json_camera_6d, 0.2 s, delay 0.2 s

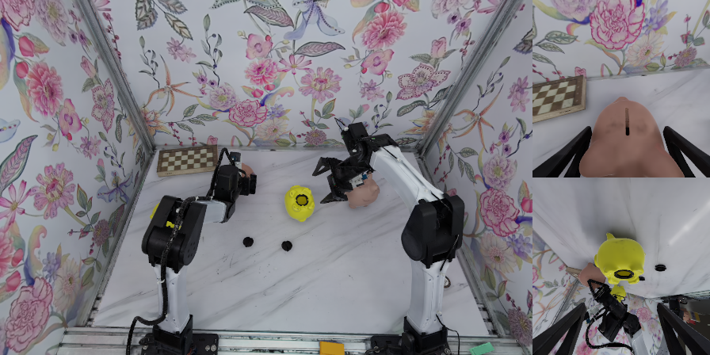R 169 30 906, -57 46 68, 18 88 -44, 92. L -95 -11 1040, 14 -44 89, 99 11 -10, 94. Camera 884, -1 -64 -77
{"right": {"position": [0.169, 0.030, 0.906], "rotation": [0.802, 0.129, 0.584, 0.182, 0.878, -0.443], "gripper": 0.092}, "left": {"position": [-0.095, -0.011, 1.040], "rotation": [0.058, -0.893, -0.447, 0.988, 0.115, -0.101], "gripper": 0.094}}

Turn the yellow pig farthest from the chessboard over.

{"right": {"position": [0.157, 0.050, 0.935], "rotation": [0.802, 0.120, 0.586, 0.190, 0.878, -0.440], "gripper": 0.093}, "left": {"position": [-0.095, -0.014, 1.038], "rotation": [0.053, -0.890, -0.453, 0.988, 0.111, -0.104], "gripper": 0.093}}
